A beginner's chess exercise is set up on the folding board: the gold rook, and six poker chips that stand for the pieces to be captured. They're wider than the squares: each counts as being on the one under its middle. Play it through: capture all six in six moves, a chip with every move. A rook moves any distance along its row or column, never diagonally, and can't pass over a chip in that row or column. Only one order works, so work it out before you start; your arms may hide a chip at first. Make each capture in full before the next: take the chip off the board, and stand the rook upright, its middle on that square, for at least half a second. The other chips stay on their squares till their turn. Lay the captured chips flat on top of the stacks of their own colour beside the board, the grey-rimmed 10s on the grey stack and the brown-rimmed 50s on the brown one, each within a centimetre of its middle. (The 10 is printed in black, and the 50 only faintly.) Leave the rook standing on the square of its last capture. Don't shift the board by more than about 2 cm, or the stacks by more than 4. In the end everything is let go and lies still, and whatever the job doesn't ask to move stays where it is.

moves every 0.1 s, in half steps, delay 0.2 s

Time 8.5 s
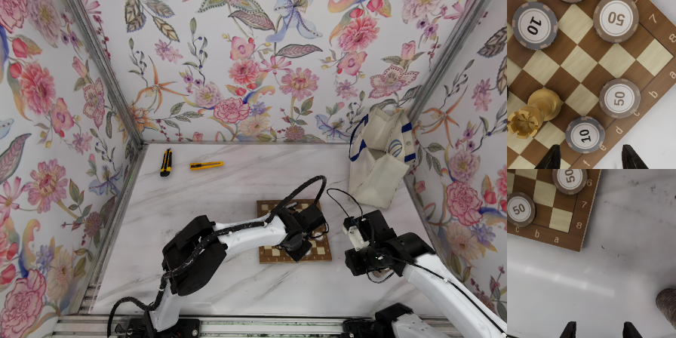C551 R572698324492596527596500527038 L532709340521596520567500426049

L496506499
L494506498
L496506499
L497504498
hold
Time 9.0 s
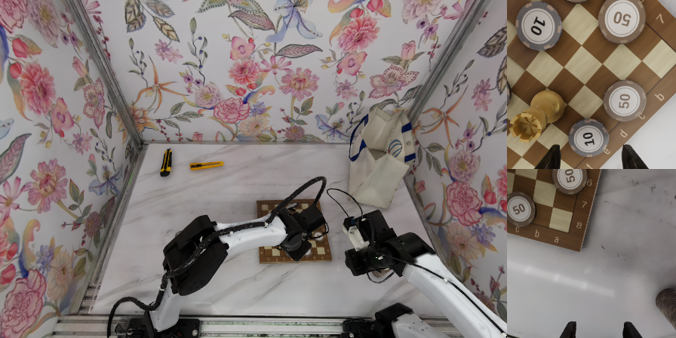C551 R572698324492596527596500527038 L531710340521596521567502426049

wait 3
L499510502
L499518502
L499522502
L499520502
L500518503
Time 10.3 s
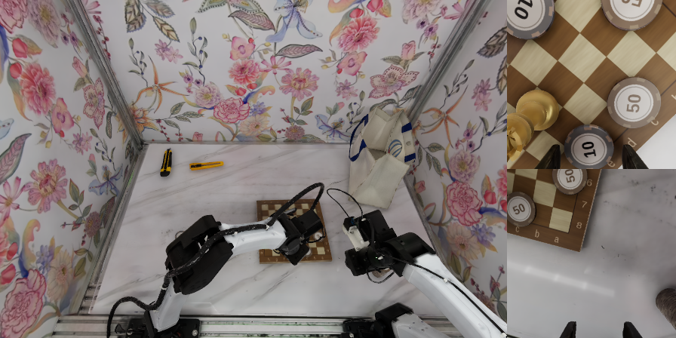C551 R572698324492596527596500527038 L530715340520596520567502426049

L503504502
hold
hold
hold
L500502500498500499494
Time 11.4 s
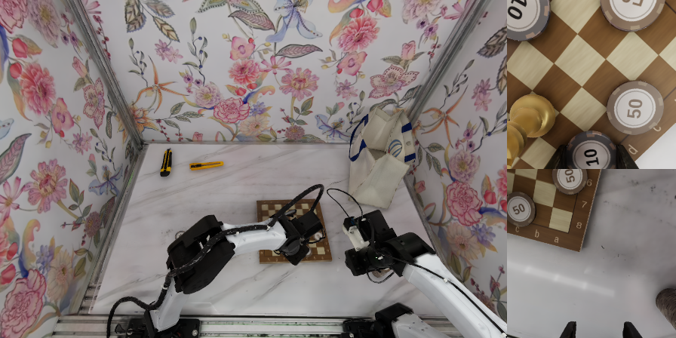C551 R572698324492596527596500527038 L531717340520596520567501426038

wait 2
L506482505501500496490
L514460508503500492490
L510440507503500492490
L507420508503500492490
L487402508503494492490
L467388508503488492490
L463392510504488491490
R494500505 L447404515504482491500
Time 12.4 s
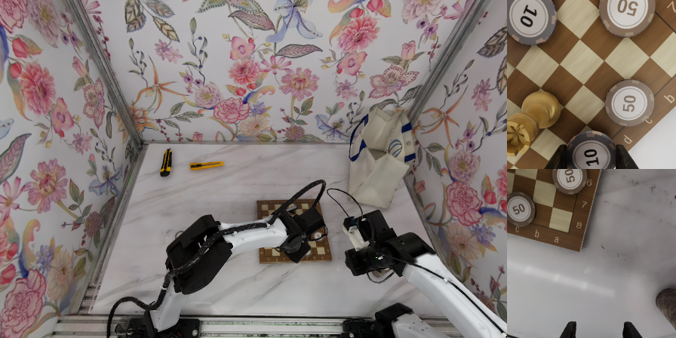C551 R572698324492596527596500527038 L530710340519596520568502426028

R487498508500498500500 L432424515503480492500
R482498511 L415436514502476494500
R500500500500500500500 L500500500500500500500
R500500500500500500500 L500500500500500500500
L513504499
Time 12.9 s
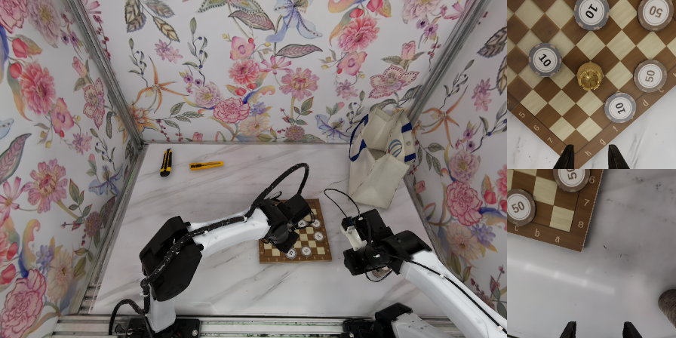C551 R571699324492597525596500528038 L519699343519595523575501434027

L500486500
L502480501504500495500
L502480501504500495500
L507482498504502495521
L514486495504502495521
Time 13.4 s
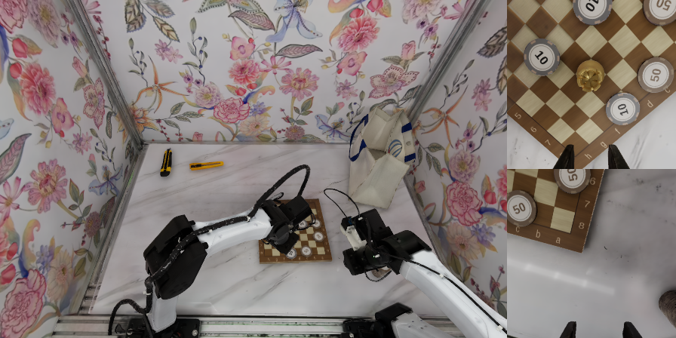C551 R571699324492597525596500528038 L521703342518596521574501432027

L527496487505506494511
L536504484505508494500
L542508484505510494500
L535518489504510495500
L529520494502508497500
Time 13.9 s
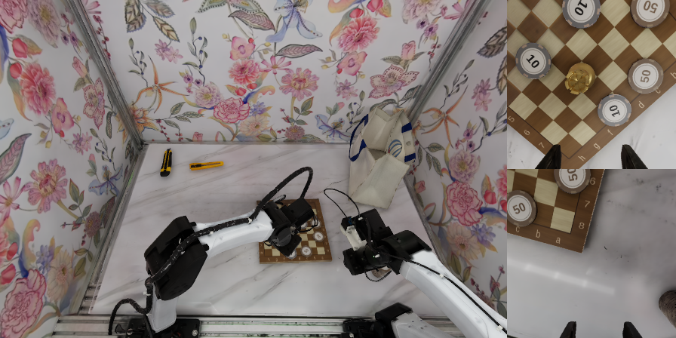C551 R571699324492597525596500528038 L524703340520596522571501430048

L524516498502506497500
L522514497502506497500
L524512495502506497500
L520508497502506497500
L517510497502506497500
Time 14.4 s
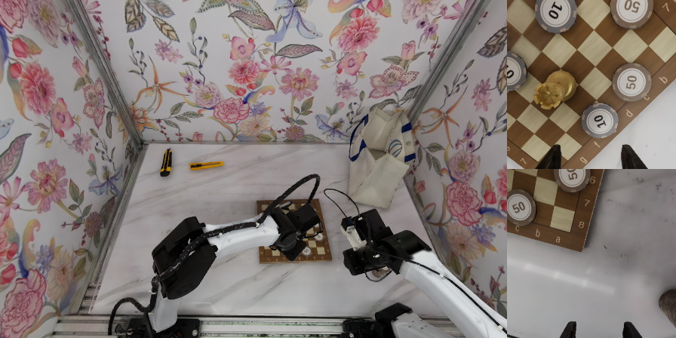C551 R571699324493597525596500528038 L527707339521595521569501427048

L516512499502504497500
L513510499
L511510498
L507506498
L507504498
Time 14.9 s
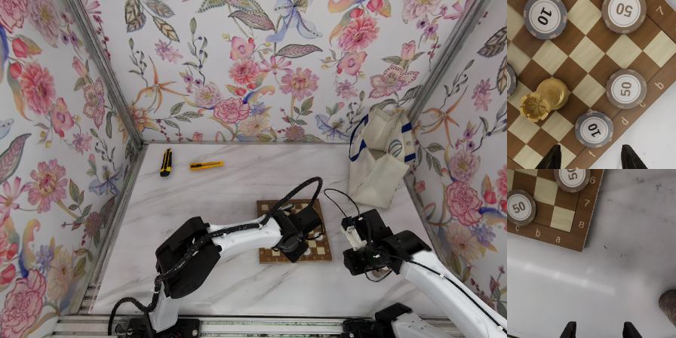C551 R571699324492597525596500528038 L529708339522595522568501427048

L505504496
L505504496
L504504498
hold
hold
hold
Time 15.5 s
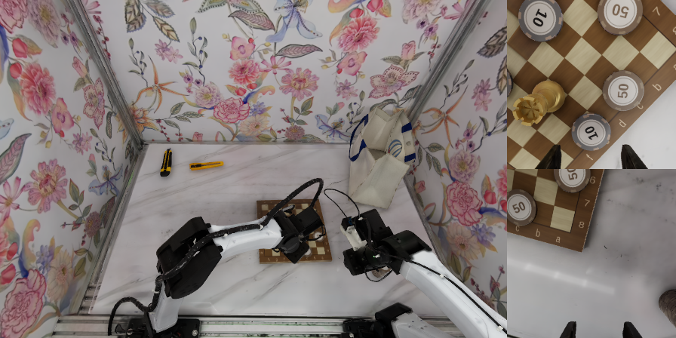C551 R571699324492597525596500528038 L530709339523595522567501426048

hold
L500514500
L500522500
L500528500
L502524501
L505516504
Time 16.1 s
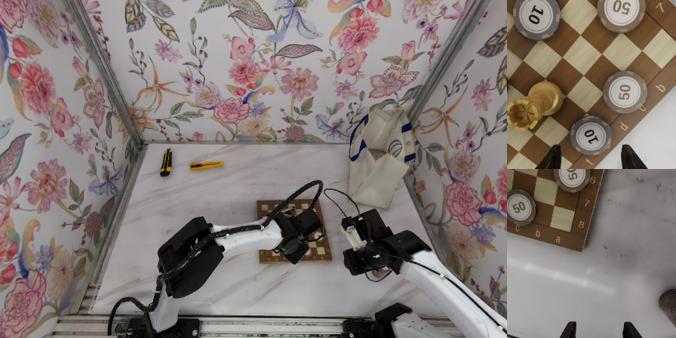C551 R571699324492597525596500528038 L529712339522595521567501426048

L506514505
L505514504
L503512502
L502512501
L503510502
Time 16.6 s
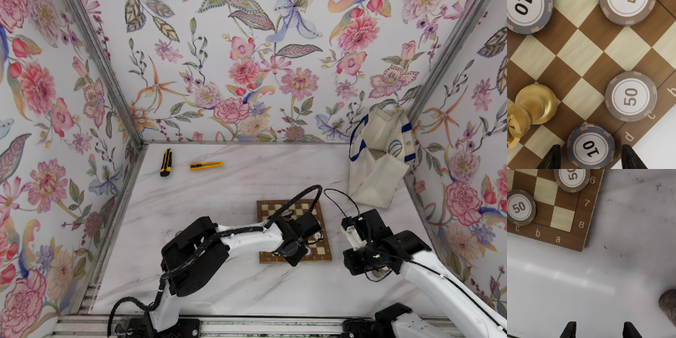C551 R571699324492597525596500528038 L530715339522595521567501426048

L503506502
L503502502
hold
hold
L503500502501500498479
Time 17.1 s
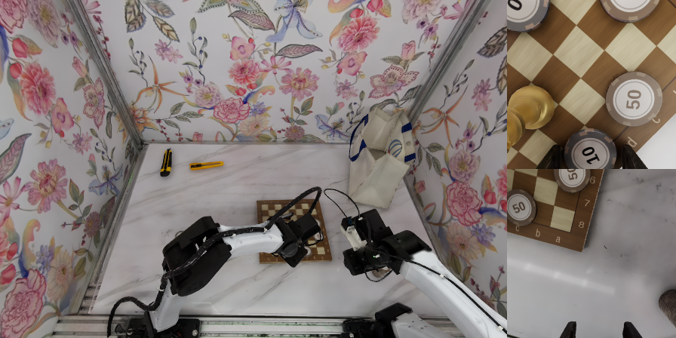C551 R571699324492597525596500528038 L530717339522595522567501426048

L503500502501500498479
L503500502498500499489
L500500500498500499490
L500500500498500499490
L500500500498500499490
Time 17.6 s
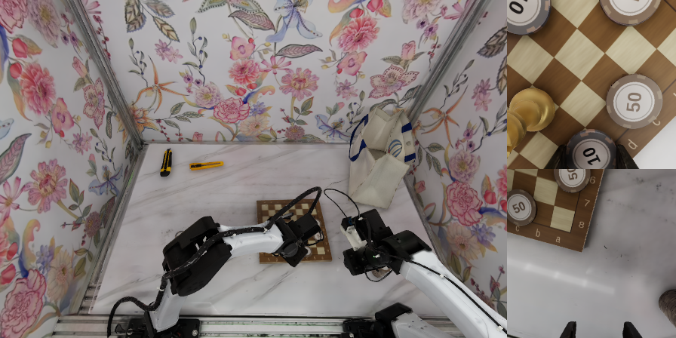C551 R571699324492597525596500528038 L530717339523595522567501426038

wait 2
L508480503502500497490
L517458507503500492490
L512438507503500492490
L507418508503498492490
L484402508504494495490
L462388507504490495490
L460394508504488495490
R495500504 L442410512502482494490
R487498508 L425428514502478497490
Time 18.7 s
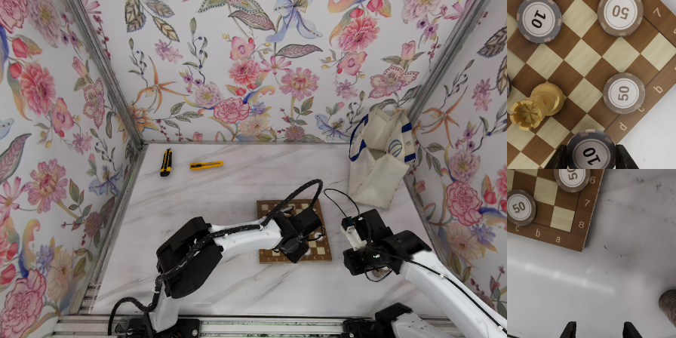C551 R571699324492597525596500528038 L529706339524594523568500427038

R483498513500498500500 L408440514501476498490
R468494523502494501500 L397452511500474500490
R454488538504492501500 L396460513500472500490
R443482550508490503500 L397466511500470500490
R433480560510488503500 L397470511500470500490
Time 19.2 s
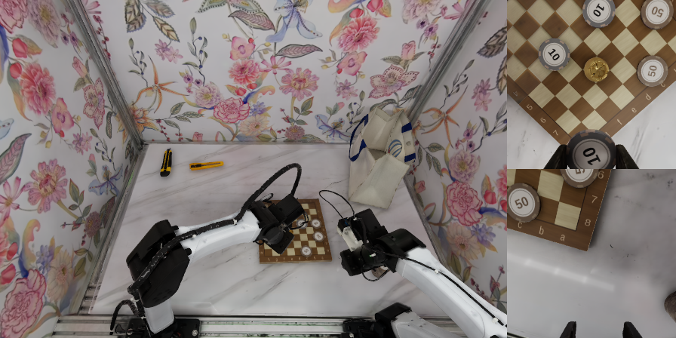C551 R568700325492597521595500532038 L514697342523594525576499435038

R428480564510488503500 L397474511502470501490
R423478565510484503500 L396476510502470501490
R443482550509490504500 L424480506503478500490
R443482550509490504500 L424480506503476500490
R439482549508486503500 L421482506503476500490
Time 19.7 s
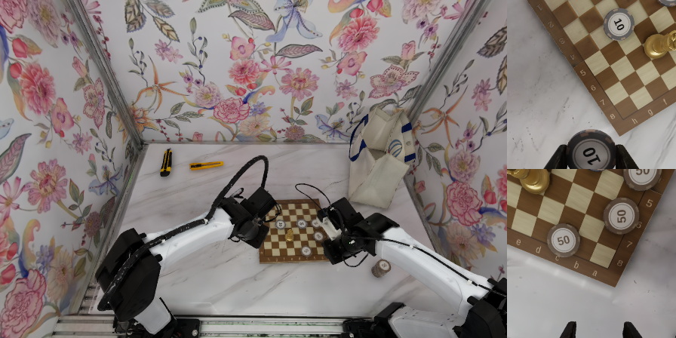C551 R555699334490597522591500542038 L496696345518595527586499449038

R422482559508480503500 L403484510502470501490
R438486547508484503500 L426482505502478501490
R441488543508484503500 L426484503502478501490
R438488544506484502500 L422488502502478501490
R424488553506480502500 L400490504502474501490
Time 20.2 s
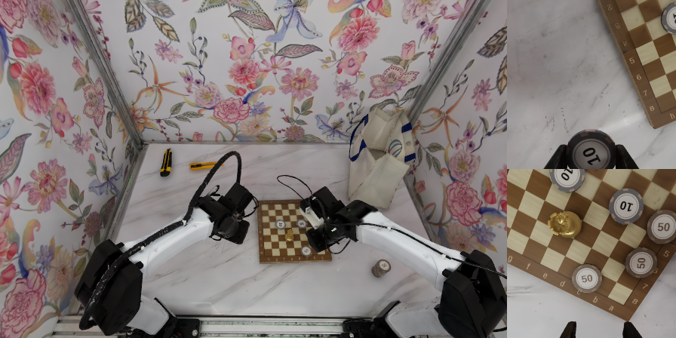C551 R545698341487597523588500548038 L483695347514595529592499461038

R439492542506484502500 L426486503502480501490
R451500533505486504500 L430486501502484501490
R456504530503488502500 L427490498502484501490
R448508536503488502500 L408492500499480502490
R456506530505490504500 L430490498502486501490
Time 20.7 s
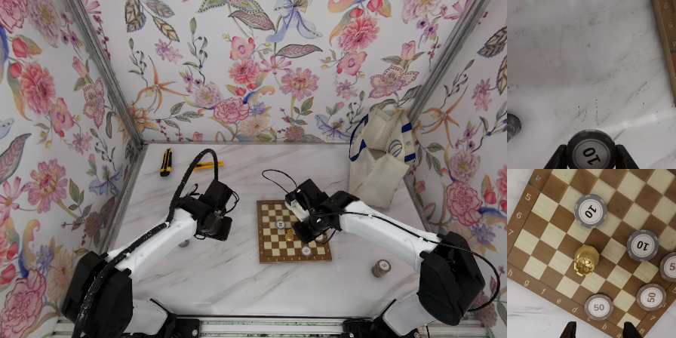C551 R536698348486596523583499555038 L468696349509595530597499475038

R467506521505492504500 L435490497502490501490
R478506513505494504500 L434494496500490500490
R478508513503494502500 L427494498500488500490
R480510510 L437492498500490500490
R484510508 L453492493
